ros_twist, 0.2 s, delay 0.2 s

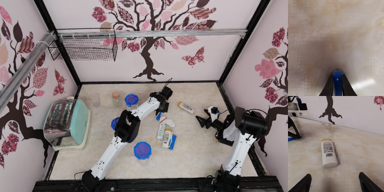R 414 -326 37, 80 58 -17, 58 -81 -1, 80. L 480 -65 14, 40 -14 -91, -30 -96 2, 16. Camera -124 55 875, 64 0 -77, -2 -100 -1

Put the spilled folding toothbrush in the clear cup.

right_twist: {linear: {x: -0.006, y: -0.006, z: -0.001}, angular: {x: 0.01, y: -0.02, z: -0.04}}
right_gripper: {position: 0.081}
left_twist: {linear: {x: -0.025, y: 0.137, z: 0.265}, angular: {x: 0.02, y: -0.29, z: 0.52}}
left_gripper: {position: 0.000}
